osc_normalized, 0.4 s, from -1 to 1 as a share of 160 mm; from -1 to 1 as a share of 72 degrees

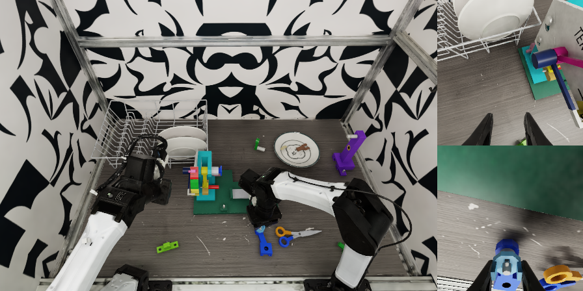R 199 -85 43, -15 0 -99, 22 -97 -4, 30. L 262 233 212, 62 -17 -77, -26 -97 0, 33. Camera -125 73 887, 63 -2 -78, -1 -100 1

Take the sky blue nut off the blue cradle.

[0.026, 0.007, 0.123, 0.001, 0.000, 0.000, 0.62, 0.000, 0.000, 0.000, 0.000, 0.000, 0.000, 0.27]
